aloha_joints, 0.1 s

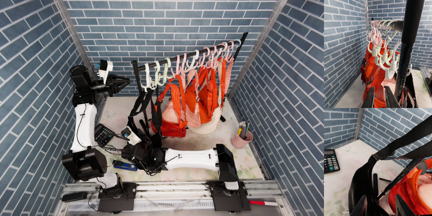R joints 83 116 100 -17 60 5, 216 191 275, 91 30 -28, 40 -83 39, 39. L joints 13 90 97 -8 86 0, 369 221 487, 30 -95 0, -95 -30 1, 17. Camera -124 72 881, 64 -2 -77, -2 -100 1
[0.228, 1.567, 1.695, -0.137, 1.501, -0.002, 0.18, 1.446, 2.023, 1.750, -0.296, 1.039, 0.085, 0.42]

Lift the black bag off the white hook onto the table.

[0.220, 1.566, 1.690, -0.136, 1.501, 0.000, 0.18, 1.438, 1.964, 1.721, -0.114, 1.215, -0.015, 0.43]
